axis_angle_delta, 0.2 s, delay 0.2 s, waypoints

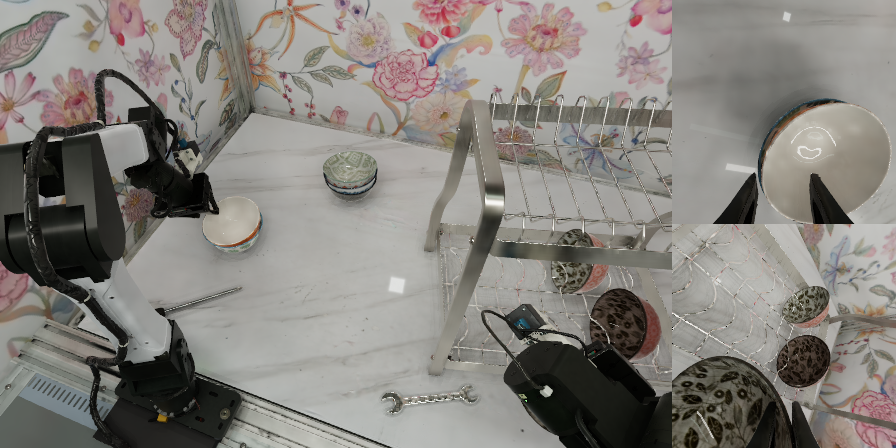R 181 -226 193, 82 -8 -57, 44 -54 72, 12. L 312 424 90, 36 -14 -92, 29 -92 25, 38. Camera -130 -29 717, 60 24 -76, 34 -94 -2

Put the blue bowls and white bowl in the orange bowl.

right position: 3.6 -1.5 1.9; rotation: -0.83 -0.55 -0.06 14.1; gripper: 0.0
left position: 0.9 -1.5 3.8; rotation: -0.46 0.87 0.18 1.6; gripper: 3.8
